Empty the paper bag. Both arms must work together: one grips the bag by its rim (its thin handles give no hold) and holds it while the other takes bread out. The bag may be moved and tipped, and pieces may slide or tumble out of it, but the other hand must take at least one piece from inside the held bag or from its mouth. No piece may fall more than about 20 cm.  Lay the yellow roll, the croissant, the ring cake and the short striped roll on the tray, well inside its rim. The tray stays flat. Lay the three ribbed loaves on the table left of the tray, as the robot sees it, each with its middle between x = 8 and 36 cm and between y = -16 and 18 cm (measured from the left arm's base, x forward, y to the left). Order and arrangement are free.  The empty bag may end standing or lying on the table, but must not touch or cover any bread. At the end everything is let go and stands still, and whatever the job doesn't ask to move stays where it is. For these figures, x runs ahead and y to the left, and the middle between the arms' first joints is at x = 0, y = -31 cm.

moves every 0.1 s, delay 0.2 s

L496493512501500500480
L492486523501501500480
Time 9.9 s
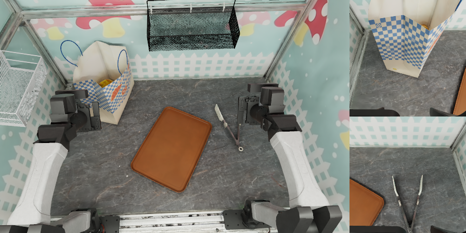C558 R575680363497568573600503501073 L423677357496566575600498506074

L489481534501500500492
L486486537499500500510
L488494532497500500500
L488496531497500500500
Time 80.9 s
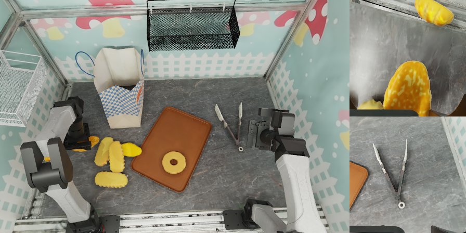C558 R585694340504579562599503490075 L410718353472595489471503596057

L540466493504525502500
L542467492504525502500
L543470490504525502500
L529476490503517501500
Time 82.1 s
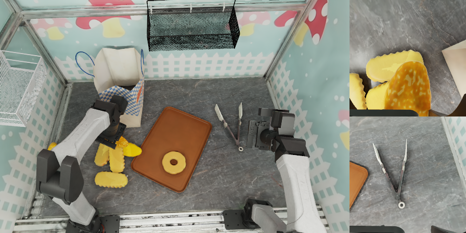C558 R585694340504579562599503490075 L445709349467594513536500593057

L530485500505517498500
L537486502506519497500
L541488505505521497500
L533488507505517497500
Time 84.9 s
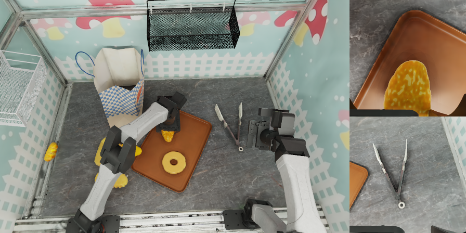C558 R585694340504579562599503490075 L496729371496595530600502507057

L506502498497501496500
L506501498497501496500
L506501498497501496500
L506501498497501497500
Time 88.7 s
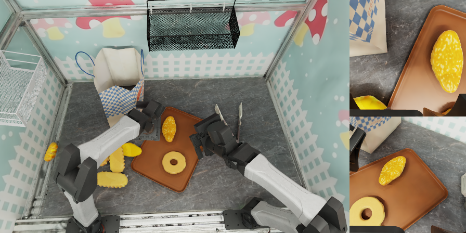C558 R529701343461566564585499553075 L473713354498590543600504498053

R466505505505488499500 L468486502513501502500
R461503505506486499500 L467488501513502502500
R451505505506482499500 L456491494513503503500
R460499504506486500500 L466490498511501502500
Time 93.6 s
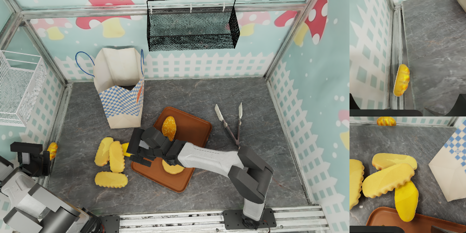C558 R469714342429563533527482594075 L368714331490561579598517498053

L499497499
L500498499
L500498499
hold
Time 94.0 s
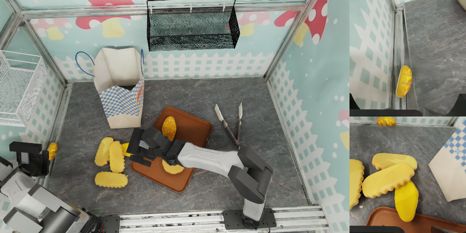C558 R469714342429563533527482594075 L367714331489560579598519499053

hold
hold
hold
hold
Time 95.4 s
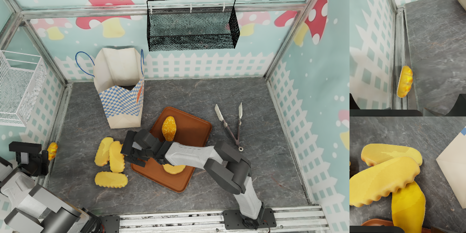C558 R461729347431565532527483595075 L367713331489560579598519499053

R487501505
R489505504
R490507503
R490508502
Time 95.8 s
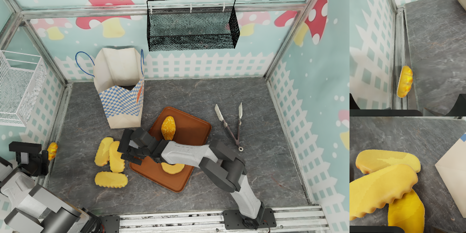C558 R457729349430564532527482595074 L367713331489560579598519499053

R491507501
R494505500
R496503499
R497502499
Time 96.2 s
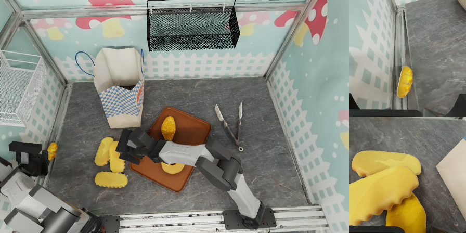C558 R455731350430563532527482595074 L367713331489560579598519499053

R497502499
R497502499500500500495
R498501498500500500495
R499500499500500500495
R500499500500501500495
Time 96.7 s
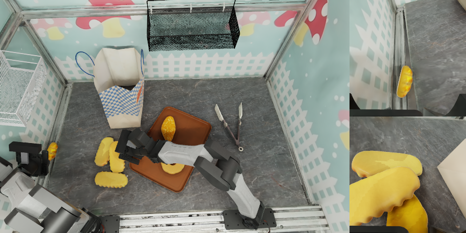C558 R454732350429563532527482595066 L367713331489560579598519499053

R500499500500500500495
R500499501500500500495
R500499501500500500495
R500499501500500500495
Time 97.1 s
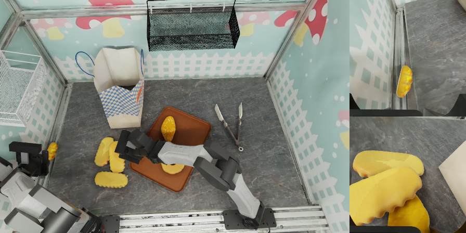C558 R454732350429563532527482595060 L367713331489560579598519499053

R500499501500500500495
R500499501500500500495
R500499501500500500495
R500499500500501500495
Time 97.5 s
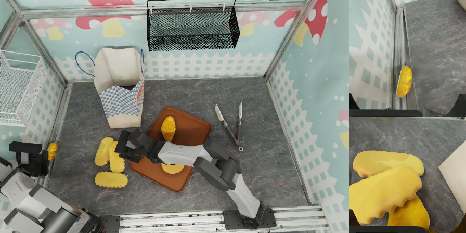C558 R454732350429563532527482595052 L367713331489560579598519499053

R501500500500501500495
R501500500500500500495
R501500500500500500507
hold
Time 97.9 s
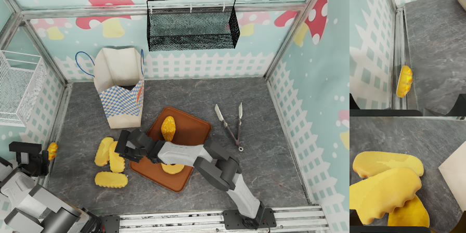C558 R454732350429563532527482595050 L367713331489560579598519499053

R513490495499502499500
R526481490498503498500
R538462491500509502500
R546444493501515506500
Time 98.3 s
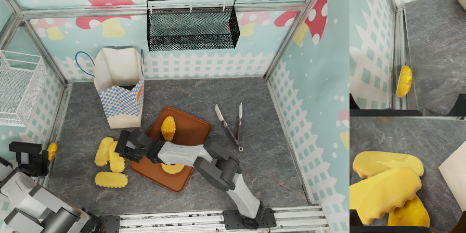C558 R455732349430564532527483595050 L367713331489560579598519499053

R549447500502520509500
R548457509502524510500
R539475511501520508500
R541486515501521507500
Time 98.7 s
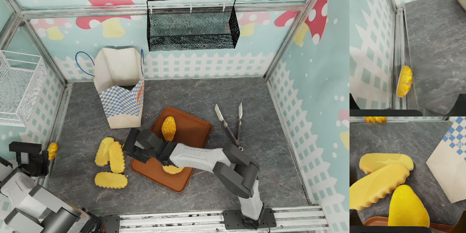C558 R468718346432560541540484590050 L367713331489560579598519499053

R543488516501523508500
R535485512502518508500
R535478515504520510500
R537475517505522512500
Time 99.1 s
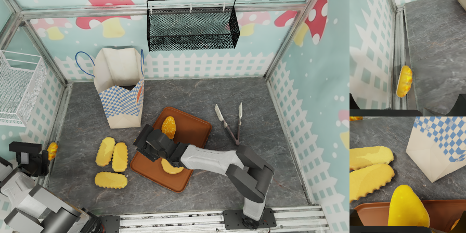C558 R480720348441562552556486581050 L367713331489560579598519499053

R544477518505526512500
R549480520505528512500
R548482521505528513500
R548484520505528513500
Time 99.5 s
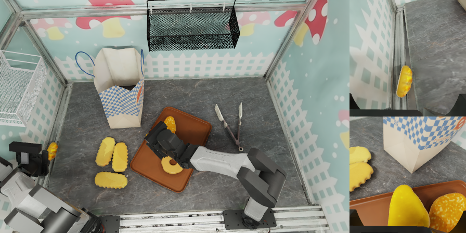C558 R491717352449558564573489568050 L367713331489560579598519499053

R546485521505528513500
R544486521506528514500
R542488522507528514500
R542491522507528514500
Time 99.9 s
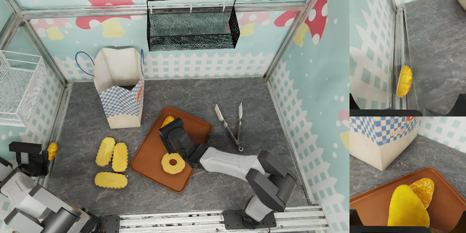C558 R504717358464554576588494546050 L367713331489560579598519499053

R539493524507527514500
R537495525508527515500
R529502526509522514500
R523512525509518512500
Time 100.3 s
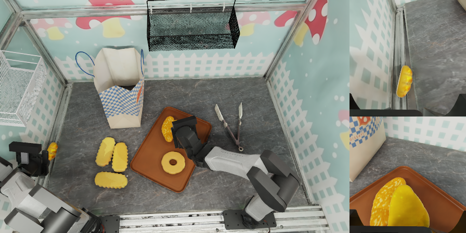C558 R514718365480549585597501522050 L367713331489560579598519499053

R517522514504512506500
R515524504501507502500
R512517499500504501500
R510513499500504501500
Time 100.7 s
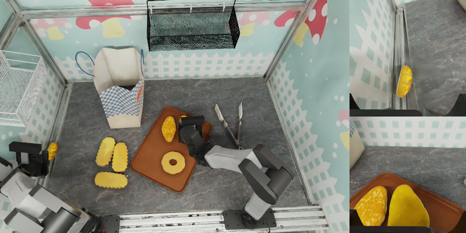C558 R518724370489546588599506510050 L367713331489560579598519499053

R510512499500503500500
R511512498500503499500
R511511497
R511511497500503499500
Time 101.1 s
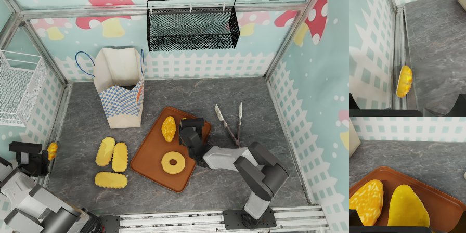C558 R519727369490547587599505509050 L367713331489560579598519499053

R511511497499503499500
R511511497
R510509498
R510507498
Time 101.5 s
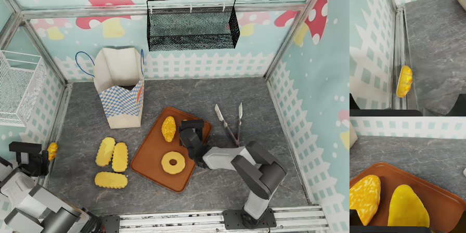C558 R520730368491549587600503508050 L367713331489560579598519499053

R509505498
R509503499
R509503499
R509503499
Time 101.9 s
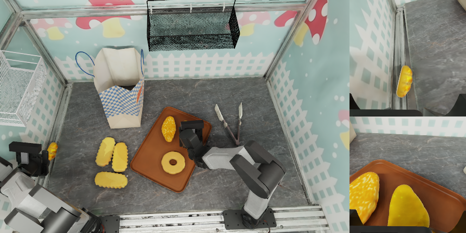C558 R520731368491549586600503508050 L367713331489560579598519499053

R508502500
R504499501
R501497502
R499497501
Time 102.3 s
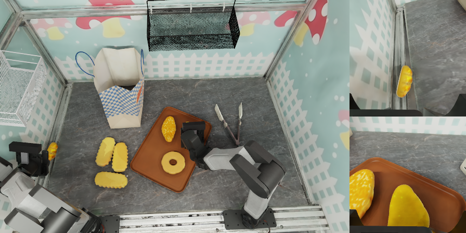C558 R523732368493549587600503506050 L367713331489560579598519499053

hold
hold
hold
R500499499499500499524 L490504511500500504500
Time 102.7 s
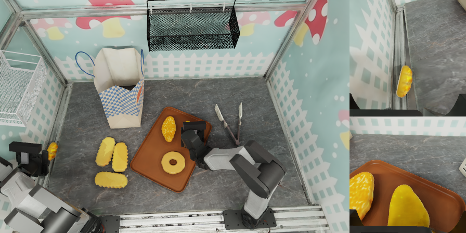C558 R522732368493548587600504506050 L367713331489560579598519499053

R500500499499500499524 L480507522500499508500
R500500499499499499515 L478508523500499508500
R509501487495501495500 L482511527501500507500
R518502475490503491500 L485512528501500505500
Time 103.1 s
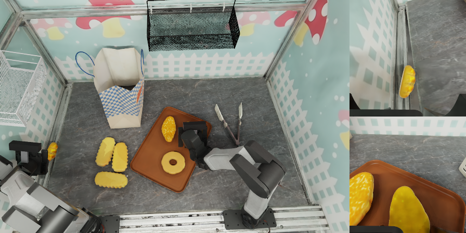C558 R522732368493548587600504506075 L364716333487561578598521499053

R523501469488504489500 L488512528501501504500
R516487470492502492500 L490514527
R507476471495500496500 L492515526502501502500
R501472475498499498500 L494514524
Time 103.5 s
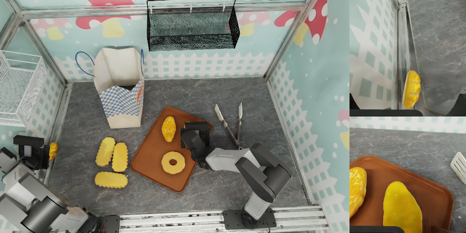C558 R528730364499553585600498502075 L361720340487562577597523498053

R497472482500498500500 L497514522501501501500
R495477488501498501500 L498511519
R494480492501498501500 L499510517501501501500
R492479494502498502500 L499510514
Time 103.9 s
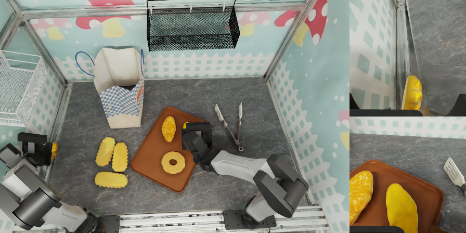C558 R527721359498552585600500503075 L361724344488563577597523497053

R491479496503498503500 L500510512501501500500
R491480498503498503500 L500508511
R492483499502498502500 L501509510500502500500
R493486499 L502510511
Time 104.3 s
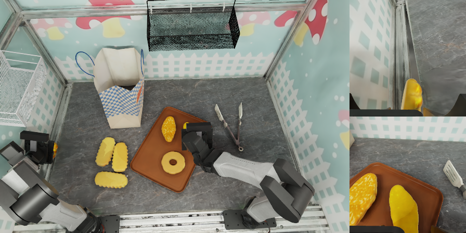C558 R526717358496550586600502504075 L361726346488563577598522497053

R493487499 L503511511499503499500
R492486499 L504512510499503499500
R492485500502498502500 L504511509
R492485500502498502500 L505511507
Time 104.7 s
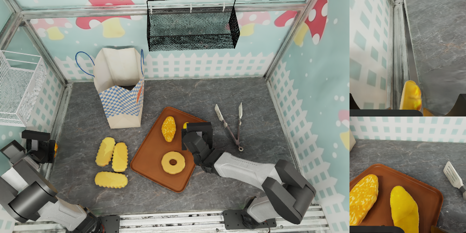C558 R526717357496550586600501504075 L361728348489563577598521496053

R492486500502498502500 L504510506
R492487500 L503509505
R492488500 L503508505
R493489501 L503508505
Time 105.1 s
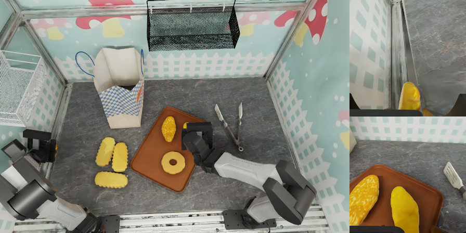C558 R525716357495550587600502505075 L361729349490564576598521495053

R496492501 L503508505
R499497500 L503508504500502499495
R501502498 L503507503500501499495
R501502498 L502504502500501500491
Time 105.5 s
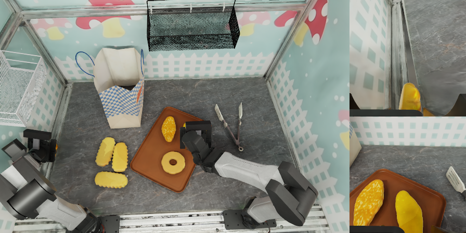C558 R523713358493548587600504506075 L361730349491564576598521495051

L501501501500501500491
L501501500500501500491
L501502499500500500491
L501502499499500500491
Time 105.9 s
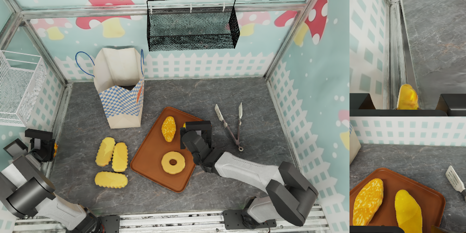C558 R524713357493549587600503506075 L362730350491564576598521494036

L501502499499500500491
L501502498499500499491
L501502499499500499495
L501501499500500499491
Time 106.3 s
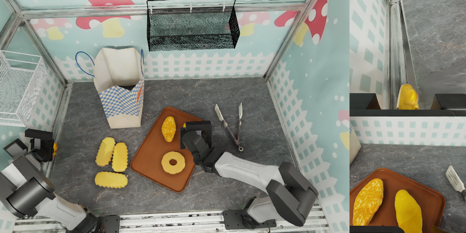C558 R524713357493549587600503506075 L362730350491564577598521494022

L501501499499500500495
L501501499500500500495
L501501499500500500495
L501501499500500500505
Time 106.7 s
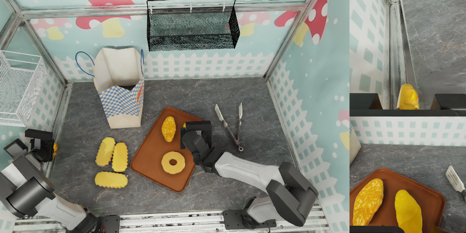C558 R524713357493549587600503506075 L362731350491564576598521494022

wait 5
L508497492496500496500
L515494486493500493500
L517485484493499492500
L517476484493499492500
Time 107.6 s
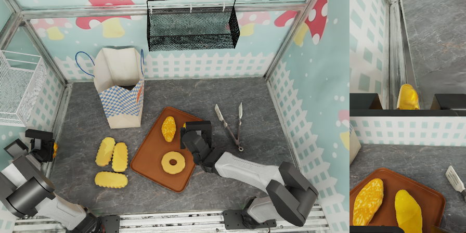C558 R524713357493549587600503506075 L362731349492565576598520494022

L518464490497499493500
L522456496501500494500
L534463493502500491500
L543473490501501488500
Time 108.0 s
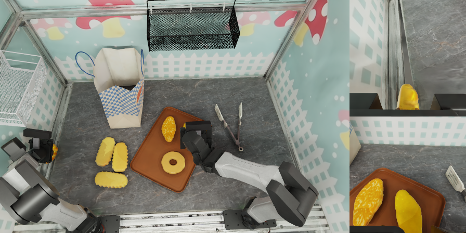C558 R524713357493549587600503506075 L365724346491568573598517496022

L550483486499502485500
L544494484498502485500
L547496483497502483500
L549493483497502481500
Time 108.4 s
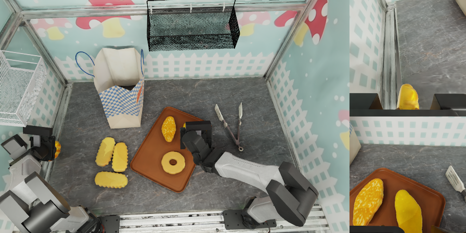C558 R524713357493549587600503506075 L375717344496567574599512495022

L555488483498502480500
L557484484498502479500
L558484484498502478500
L554486485497502478500
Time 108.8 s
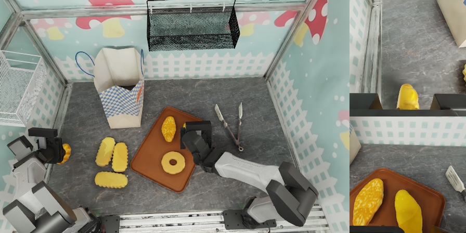C558 R524713357493549587600503506075 L387714341505568573600498494022

L555487485496501477500
L556485486496501477500
L553485488496501479500
L553484490496501479500
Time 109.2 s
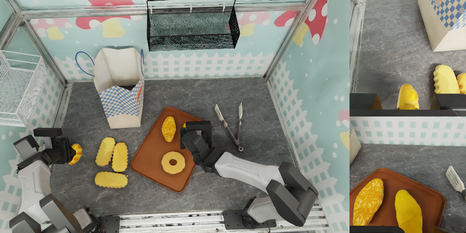C558 R524713357493549587600503506075 L401710339517567572598482493022

L553484492496501479500
L550485493496501481500
L550485495496501482500
L550485497496501482500
